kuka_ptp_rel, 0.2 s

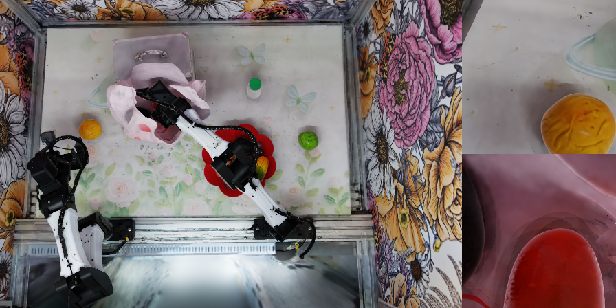R joints 43 142 123 -47 -5 -10, 410 105 47, 24 34 -91, 81 -58 0, 55. L joints 25 47 29 -19 11 9, 271 394 165, 80 15 -59, 18 -98 0, 94. Camera 36 -125 1410, 16 0 -99, -1 -100 0

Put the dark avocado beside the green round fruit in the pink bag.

R: PTP_REL {A1 0.00, A2 -0.94, A3 2.34, A4 -3.32, A5 0.03, A6 0.07}
R: GRIP(56.0)
L: GRIP(93.8)
